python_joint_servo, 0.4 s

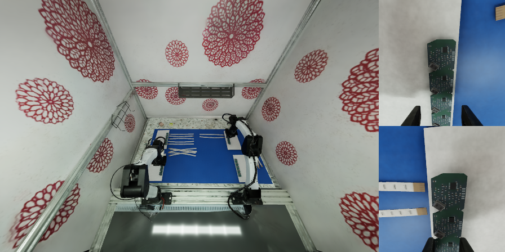R joints 1 142 127 -74 -2 4, 489 -289 41, 5 4 -100, -5 -100 -4, 23. L joints 1 86 47 -53 0 1, 225 308 36, 0 0 -100, 0 -100 0, 41. Camera -94 83 881, 65 0 -76, 0 -100 0
right.servo_j([0.020, 2.474, 2.221, -1.295, -0.041, 0.070])
right.gripper.move(0.023)
left.servo_j([0.020, 1.494, 0.827, -0.929, -0.001, 0.017])
left.gripper.move(0.041)

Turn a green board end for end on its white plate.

right.servo_j([-0.002, 2.486, 2.345, -1.443, -0.026, 0.567])
right.gripper.move(0.017)
left.servo_j([-0.132, 1.597, 1.062, -1.056, 0.005, -0.522])
left.gripper.move(0.023)
